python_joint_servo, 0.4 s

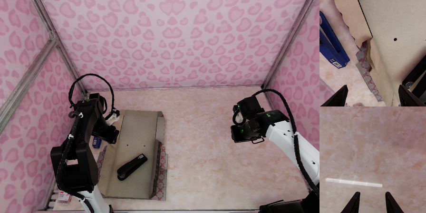R joints 12 81 70 -60 3 6, 307 -247 165, 33 2 -94, 9 -100 1, 35. L joints 5 104 90 -74 1 32, 348 335 130, 3 -1 -100, -44 -90 -1, 74. Camera -100 65 897, 63 2 -78, -3 -100 -5
right.servo_j([0.212, 1.407, 1.223, -1.047, 0.051, 0.101])
right.gripper.move(0.035)
left.servo_j([0.085, 1.819, 1.569, -1.285, 0.020, 0.562])
left.gripper.move(0.074)

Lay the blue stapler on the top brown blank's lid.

right.gripper.move(0.036)
left.servo_j([0.200, 2.014, 1.804, -1.275, 0.057, 0.463])
left.gripper.move(0.075)
